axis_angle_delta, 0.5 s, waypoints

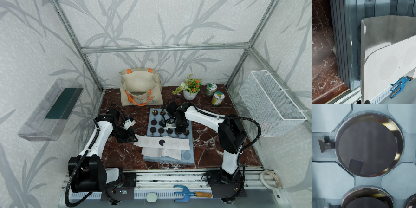R 270 -71 73, -1 -1 -100, 99 -12 -1, 34. L 184 200 148, -9 -62 -78, -9 -78 62, 0. Camera -106 65 881, 60 1 -80, -2 -100 -3

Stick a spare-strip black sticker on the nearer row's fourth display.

right rotation: 0.46 -0.05 -0.89 0.2; gripper: 4.9
left gripper: 0.0
